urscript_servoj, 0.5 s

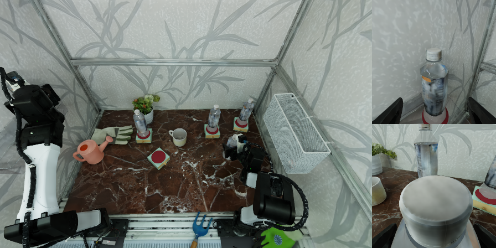R joints -15 85 21 50 -33 -8, 377 -312 135, 92 32 -21, 33 -95 1, 94. L joints 15 75 94 -18 -39 0, 335 494 510, 62 79 -1, 79 -62 -1, 84. Camera -114 -55 896, 63 -1 -77, 0 -100 1
servoj([-0.2705, 1.4887, 0.3744, 0.8694, -0.5784, -0.1445]) # right
rq_move(2) # right
servoj([0.2587, 1.3102, 1.6319, -0.3125, -0.6802, 0.0053]) # left
rq_move(30) # left

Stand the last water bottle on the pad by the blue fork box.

servoj([-0.2705, 1.4918, 0.3709, 0.8770, -0.5792, -0.1438]) # right
rq_move(225) # right
rq_move(28) # left
